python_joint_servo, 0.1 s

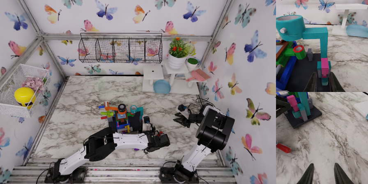R joints -31 105 61 -54 -54 -100, 312 -330 92, 35 74 -58, 91 -42 1, 35. L joints -75 141 107 -45 -75 -78, 278 -118 94, 95 20 -26, 20 -98 -2, 24. Camera -125 -75 881, 63 -1 -77, 0 -100 1
right.servo_j([-0.533, 1.830, 1.063, -0.934, -0.938, -1.741])
right.gripper.move(0.035)
left.servo_j([-1.309, 2.461, 1.859, -0.790, -1.302, -1.366])
left.gripper.move(0.024)

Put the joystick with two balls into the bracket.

left.servo_j([-1.328, 2.218, 1.622, -0.597, -1.193, -1.177])
left.gripper.move(0.025)
